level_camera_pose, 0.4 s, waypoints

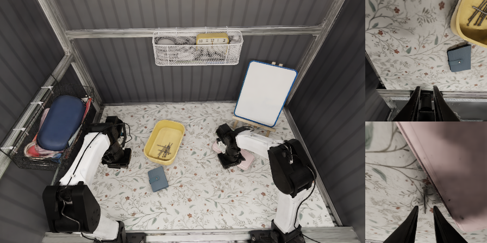R 196 868 416, 0 100 -2, 95 0 33, 28. L -268 741 358, 0 100 -2, 100 0 1, 23. Camera 890, -2 78 62, 100 2 0
R549717354500600498595500533028 L433685340500600498600500501023

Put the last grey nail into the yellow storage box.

R548721354500600499593501537028 L433685340500600498600500501025
